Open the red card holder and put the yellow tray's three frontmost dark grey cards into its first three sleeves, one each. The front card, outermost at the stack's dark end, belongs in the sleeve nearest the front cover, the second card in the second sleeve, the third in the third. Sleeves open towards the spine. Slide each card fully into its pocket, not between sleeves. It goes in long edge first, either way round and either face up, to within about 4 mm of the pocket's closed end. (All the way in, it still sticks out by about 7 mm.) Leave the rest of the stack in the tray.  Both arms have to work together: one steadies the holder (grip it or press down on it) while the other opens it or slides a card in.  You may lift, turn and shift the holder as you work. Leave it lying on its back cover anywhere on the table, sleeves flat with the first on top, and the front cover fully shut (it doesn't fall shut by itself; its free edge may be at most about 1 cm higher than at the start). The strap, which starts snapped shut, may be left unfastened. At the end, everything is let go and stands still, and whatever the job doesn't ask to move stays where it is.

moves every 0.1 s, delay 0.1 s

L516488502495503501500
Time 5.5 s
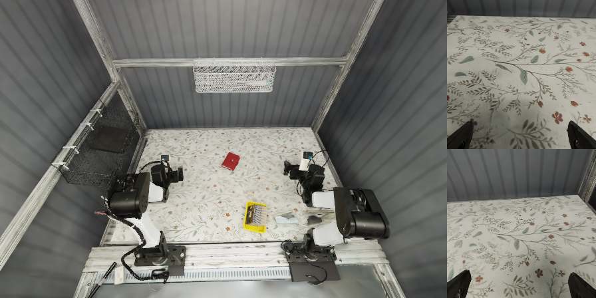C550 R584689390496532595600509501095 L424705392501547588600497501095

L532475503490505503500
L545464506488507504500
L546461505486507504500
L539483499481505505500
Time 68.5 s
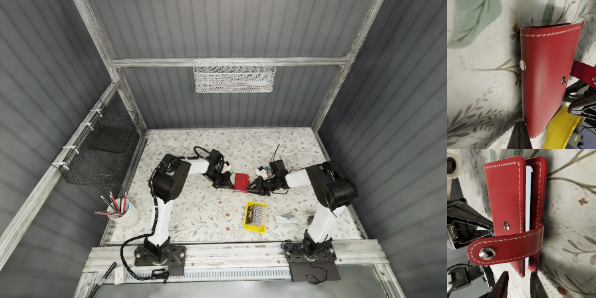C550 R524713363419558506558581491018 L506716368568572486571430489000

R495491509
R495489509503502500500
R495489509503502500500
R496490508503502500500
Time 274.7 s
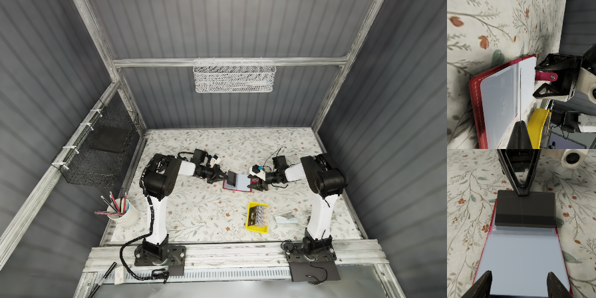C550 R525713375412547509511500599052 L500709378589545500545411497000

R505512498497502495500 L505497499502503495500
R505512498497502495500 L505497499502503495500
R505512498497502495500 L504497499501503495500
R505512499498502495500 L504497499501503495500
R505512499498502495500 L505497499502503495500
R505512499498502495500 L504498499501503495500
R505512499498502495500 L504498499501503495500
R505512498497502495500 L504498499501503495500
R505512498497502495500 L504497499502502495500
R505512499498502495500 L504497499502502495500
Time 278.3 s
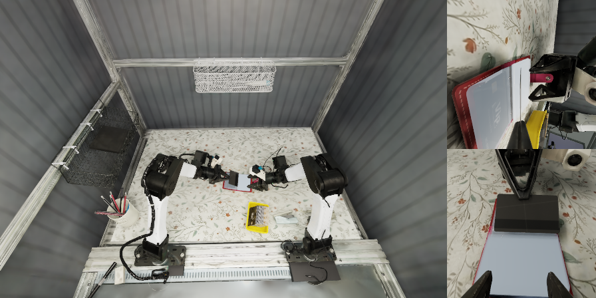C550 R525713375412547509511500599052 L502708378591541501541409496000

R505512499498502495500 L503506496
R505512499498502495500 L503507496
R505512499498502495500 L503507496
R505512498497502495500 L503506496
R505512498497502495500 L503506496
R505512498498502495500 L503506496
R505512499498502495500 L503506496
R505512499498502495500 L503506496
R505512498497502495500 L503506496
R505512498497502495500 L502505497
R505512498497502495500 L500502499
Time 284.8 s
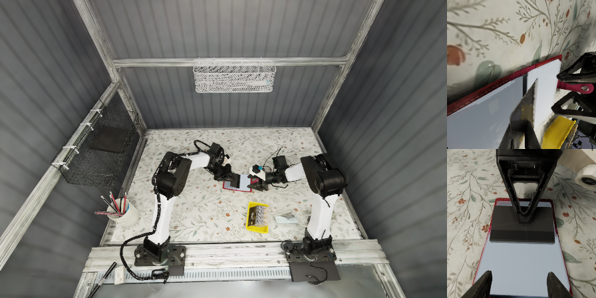C550 R525713375412547509511500599052 L508714378569571490571430491011

R505512498497502495500 L491499498
R505512499498502495500 L491499498
R505512499498502495500 L491499498
R505512499498502495500 L491499498
R505512498498502495500 L491499498
R505512498497502495500 L492499497
R505512498497502495500 L494499497
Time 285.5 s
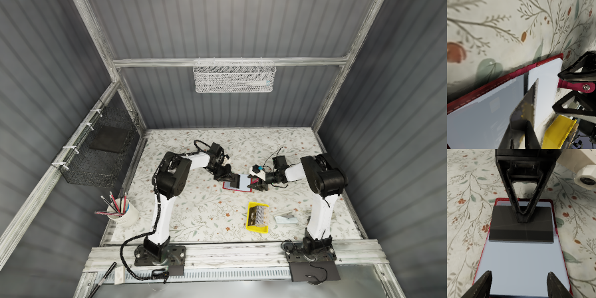C550 R525713375412547509511500599052 L507714377569572489571430490011

R505512498497502495500 L495498498
R505512499498502495500 L495498498
R505512499498502495500 L495498499
R505512499498502495500 L495498499
R505512499498502495500 L495498499
R505512498497502495500 L495498499
R505512498497502495500 L495498499
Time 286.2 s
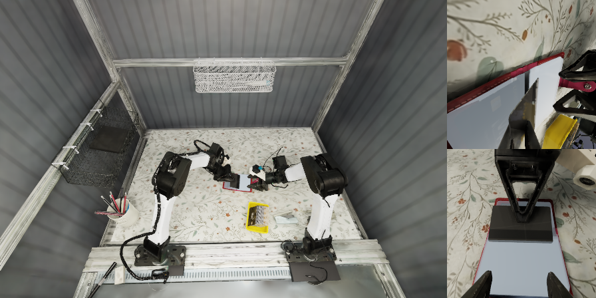C550 R525713375412547509511500599052 L507714377569572489571431490012

R505512498497502495500 L496498499
R505512499498502495500 L498498499
R505512499498502495500 L499497500
R505512499498502495500 L500497500
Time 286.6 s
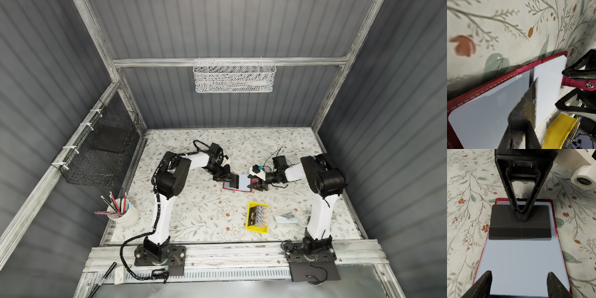C550 R525713375412547509511500599052 L506714377568572488572431491012

R505512499498502495500 L500497500
R505512499498502495500 L499497500500500502500
R505512498497502495500 L498498500501500504500
R505512498497502495500 L497498500501500506500
R505512498497502495500 L498498501502500507500
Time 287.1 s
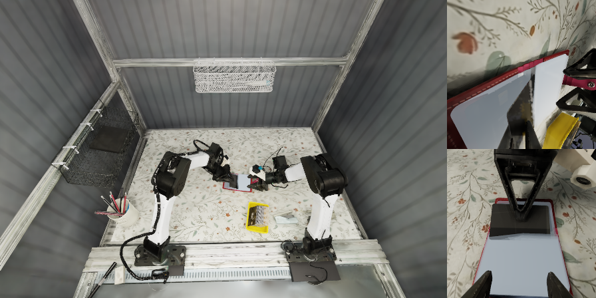C550 R525713375412547509511500599052 L505714377567573487573432491012

R505512499498502495500 L498497501501500500500
R505512499498502495500 L498495502500500492500
R505512499498502495500 L499494501499500486500
R505512498498502495500 L501492500499500481500
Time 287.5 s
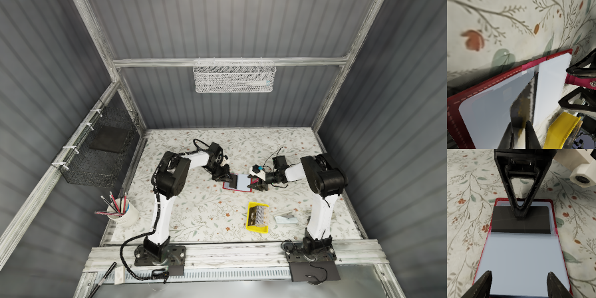C550 R525713375412547509511500599052 L504714376568572487572431492012

R505512498497502495500 L502491501498500478500
R505512498497502495500 L503490501499500476500
R505512498497502495500 L505489502499500474500
R505512499498502495500 L507488502498501472500
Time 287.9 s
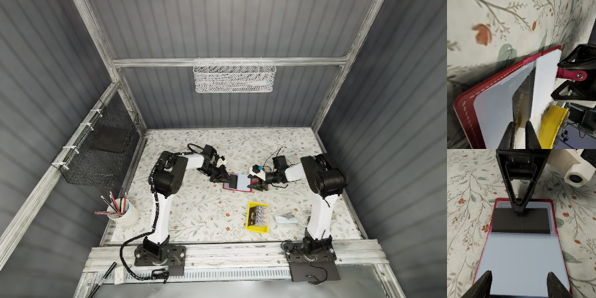C550 R525713375412547509511500599052 L503714376580558486558419496012

R505512499498502495500 L509488503499501477500
R505512499498502495500 L509489502500502483500
R505512498498502495500 L508491500500502489495
R505512498497502495500 L507493500500502491495
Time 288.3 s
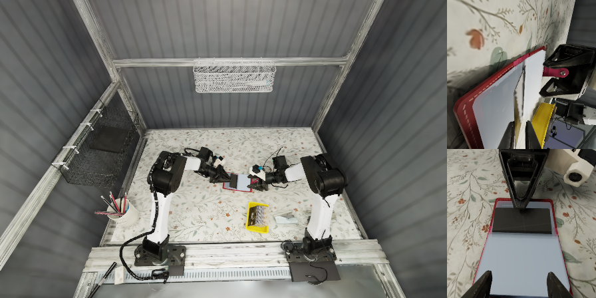C550 R525713375412547509511500599052 L503712377587547487547412496008

R505512498497502495500 L506494499499502493495
R505512498497502495500 L505495499499501494500
R505512499498502495500 L505496499499501494500
R505512499498502495500 L505496499499501494500
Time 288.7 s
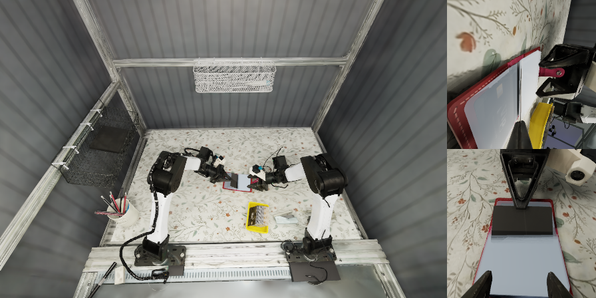C550 R525713375412547509511500599052 L504711377588546487546411496000

R505512499498502495500 L505496498499502494500
R505512498498502495500 L504496498499502494500
R505512498497502495500 L504496498499502494500
R505512498497502495500 L504496498499502494500
R505512498497502495500 L504497498499502495500
R505512499498502495500 L504497498499502495500
R505512499498502495500 L504497498499501495500
R505512499498502495500 L504497498500502495500
R505512498498502495500 L504497498500502495500
R505512498497502495500 L504497498500502495500
R505512498497502495500 L504497499500502495500
R505512498497502495500 L504497499500502494500
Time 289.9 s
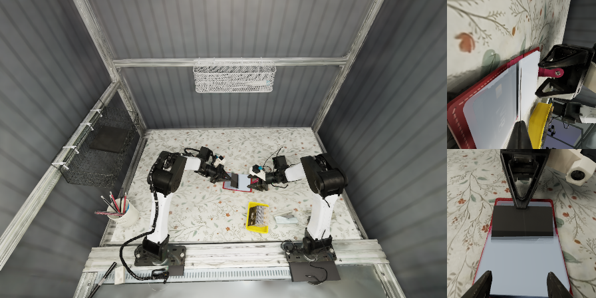C550 R525713375412547509511500599052 L504711377588545486545411497000

R505512499498502495500 L504497499500501495500
R505512499498502495500 L504497499500501495500
R505512499498502495500 L504497499500501495500
R505512498498502495500 L504497499499501495500
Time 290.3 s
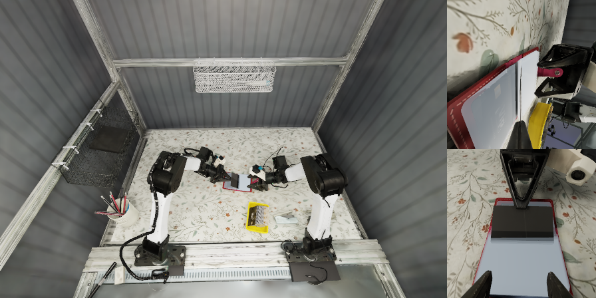C550 R525713375412547509511500599052 L504711377588545487545411496000

R505512498497502495500 L503497499499501496500
R505512498497502495500 L503497499499501496500
R505512498497502495500 L503497499499501496500
R505512499498502495500 L503497499499501496500
R505512499498502495500 L504497499499501496500
R505512499498502495500 L503497499499501496500
R505512498498502495500 L503497499499501496500
R505512498497502495500 L502497499499501496500
R505512498497502495500 L500496499499501496500
R505512498497502495500 L498495499499501496500
R505512499498502495500 L496495500499501496500
R505512499498502495500 L495495500500502494500
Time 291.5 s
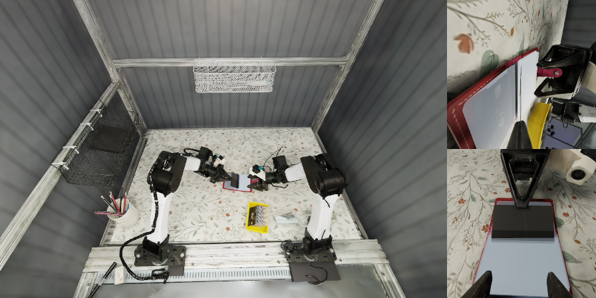C550 R525713375412547509511500599052 L503711377589544487543410497000

R505512499498502495500 L495497500500502494500
R505512498498502495500 L496498500501503493500
R505512498497502495500 L496499499501503493500
R505512498497502495500 L499501499500502494500
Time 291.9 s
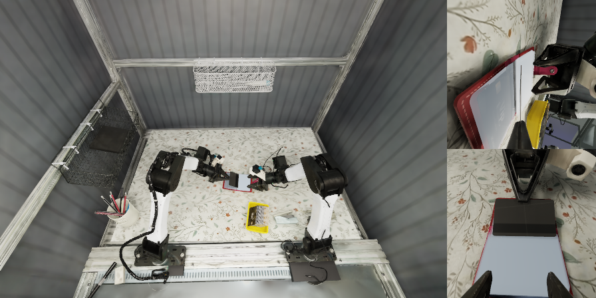C550 R525713375412547509511500599052 L501710378591540486540408496000

R505512498497502495500 L501500499500502495500
R505512499498502495500 L504501498500502496500
R505512499498502495500 L505501499500501496500
R505512499498502495500 L504501499500501496500
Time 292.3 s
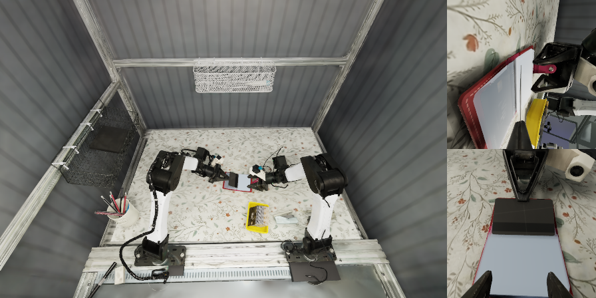C550 R525713375412547509511500599052 L501710378591538486538408496000

R505512498498502495500 L504501498500501497500
R505512498497502495500 L504501498
R505512498497502495500 L503502497
R505512498497502495500 L503502497
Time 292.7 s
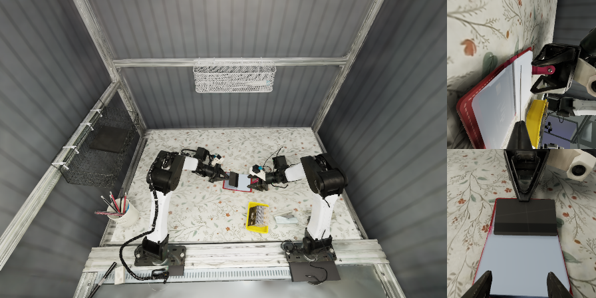C550 R525713375412547509511500599052 L501710378592537486537407495000

R505512499498502495500 L503502497
R505512499498502495500 L503502497
R505512499498502495500 L503502497
R505512498498502495500 L502502497
R505512498497502495500 L502502497
R505512498497502495500 L503502497
R505512498497502495500 L503502497
R505512499498502495500 L503502497
R505512499498502495500 L503502497
R505512499498502495500 L503502497
R505512499498502495500 L503502497
R505512498497502495500 L502502497
R505512498497502495500 L502502497
R505512498497502495500 L503502497
R505512499498502495500 L503502497
R505512499498502495500 L503502497
R505512499498502495500 L503502497
R505512498498502495500 L503502497
R505512498497502495500 L503502497
R505512498497502495500 L502502497
R505512498497502495500 L503502497498501498500
R505512499498502495500 L504502496498502498500
R505512499498502495500 L505502496497502498500
R505512499498502495500 L505502496497502498500
R505512499498502495500 L505501497497502498500
R505512498497502495500 L505500497497502498500
R505512498497502495500 L505499498498502498500
